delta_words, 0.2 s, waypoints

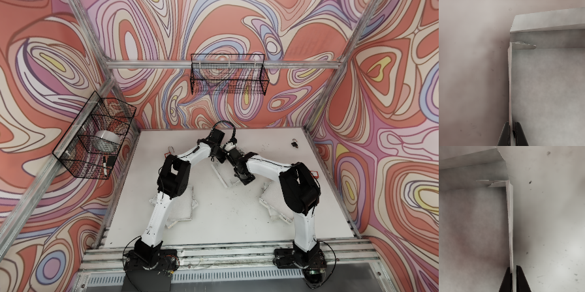R 145 838 488, 18 93 31, 52 18 -84, 5. L 51 839 624, 47 82 33, 56 1 -83, 6. Camera 871, 1 77 64, 100 -1 0

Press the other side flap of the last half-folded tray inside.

R right 1 down 12 near 6 tipnear 1 cw 4 tipright 2 close 5 L right 9 down 10 near 2 cw 5 tipleft 1 close 6
